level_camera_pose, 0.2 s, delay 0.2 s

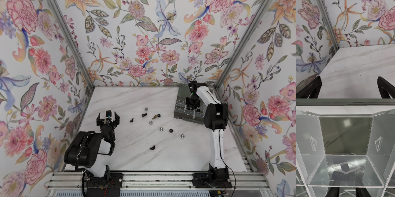R 327 848 606, 1 100 2, 96 0 -28, 26. L -272 747 488, -29 5 96, 94 23 27, 95. Camera 890, 0 77 64, 100 0 0
R582712402501600502596500472026 L432687372471505596594523527095

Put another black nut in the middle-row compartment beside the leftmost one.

R579693399500600506598501483027
